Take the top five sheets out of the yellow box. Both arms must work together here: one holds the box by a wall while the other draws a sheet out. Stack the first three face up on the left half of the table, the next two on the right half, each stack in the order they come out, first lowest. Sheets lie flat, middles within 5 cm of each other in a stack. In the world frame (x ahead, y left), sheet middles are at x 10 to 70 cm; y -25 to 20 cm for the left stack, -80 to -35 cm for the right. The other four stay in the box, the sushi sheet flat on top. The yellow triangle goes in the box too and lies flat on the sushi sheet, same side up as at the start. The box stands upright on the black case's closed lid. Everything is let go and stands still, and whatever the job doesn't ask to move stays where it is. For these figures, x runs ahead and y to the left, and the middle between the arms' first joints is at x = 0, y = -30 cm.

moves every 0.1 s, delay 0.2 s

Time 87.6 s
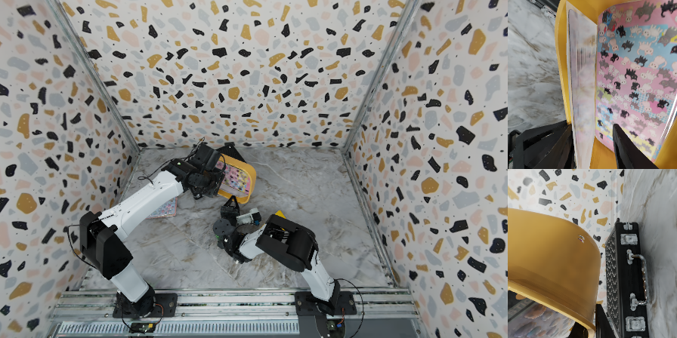C550 R481686369509502600502600497006 L470670373523585548538447576038

hold
hold
L500499501501500500461
L501499500501500500461
L501499500501500500484
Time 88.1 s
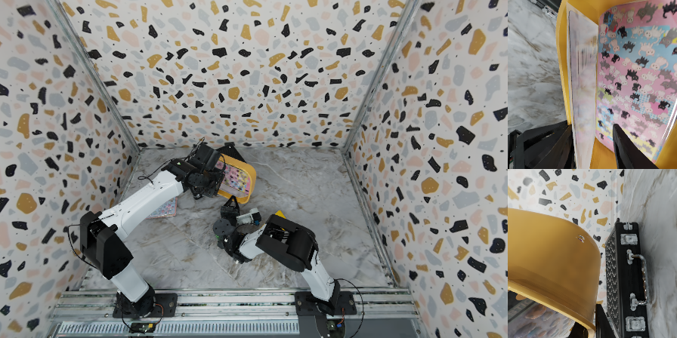C550 R481686369509502600502600497006 L470671373523585548538447576038

hold
hold
hold
hold
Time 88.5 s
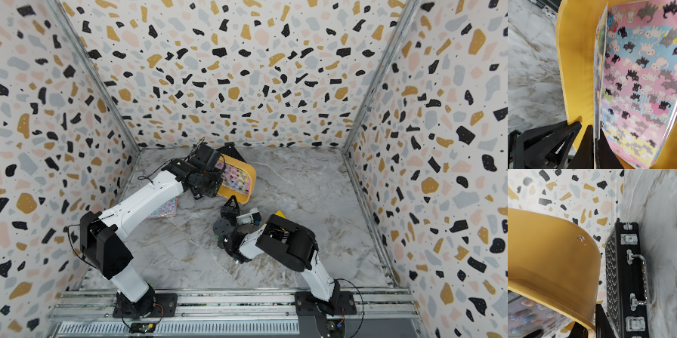C550 R481686369509502600502600497006 L470670373523585548538447576004

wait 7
L496490494
L493480488
L490470481
L488460477
R518499506500496500495 L484457472503504502497
R535499512500493500495 L481462468504509506497
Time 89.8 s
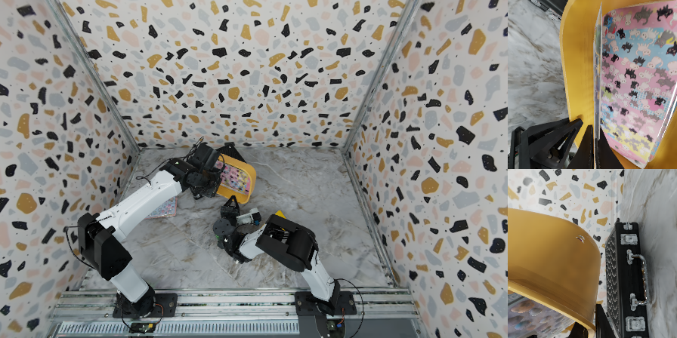C550 R481686369509502600502600497006 L469667372522585548538447576004

R550498516500490500495 L477473461509520515497
R553492520502488502495 L476480456514529522497
R546487518503484504495 L483490460518536527497
R539487516503482504495 L490496469520538530497
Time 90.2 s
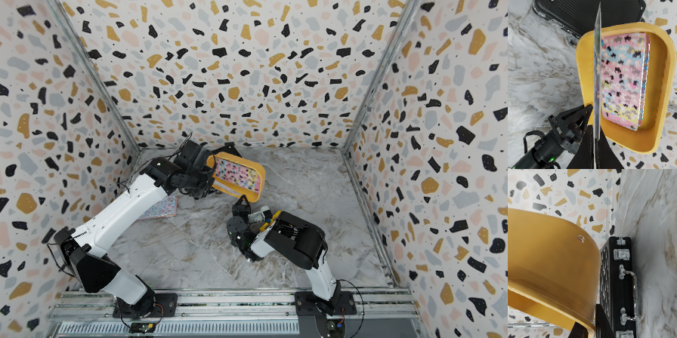C550 R494689373506505600505600494006 L464656363523582553547443567004

R536487515503480504495 L499499479521540530497
R535487514504479504495 L506501484523540530497
R535488513504479503495 L509499484524541530497
R534487512505478503495 L511496483525541529497
